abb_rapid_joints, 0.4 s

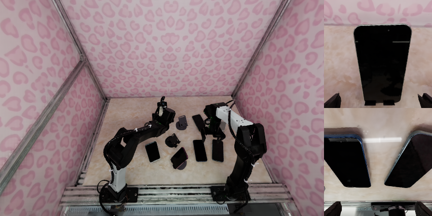R joints 11 109 86 -85 -4 12, 272 -242 91, -33 1 -94, -3 -100 0, 90. L joints -39 111 74 -1 -35 -24, 462 60 130, 86 6 -51, 6 -100 -1, 91. Camera -113 57 885, 64 1 -77, -1 -100 -2
T_ROB_R: MoveAbsJ [10.6,109.0,85.9,-85.5,-3.9,11.7], vmax, fine, tool0;
T_ROB_R: g_MoveTo 89.6;
T_ROB_L: MoveAbsJ [-38.9,110.6,73.9,-0.7,-35.2,-23.6], vmax, fine, tool0;
T_ROB_L: g_MoveTo 90.8;

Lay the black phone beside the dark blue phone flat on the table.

T_ROB_R: g_MoveTo 90.8;
T_ROB_L: MoveAbsJ [-37.3,116.4,77.1,4.2,-34.5,-22.0], vmax, fine, tool0;
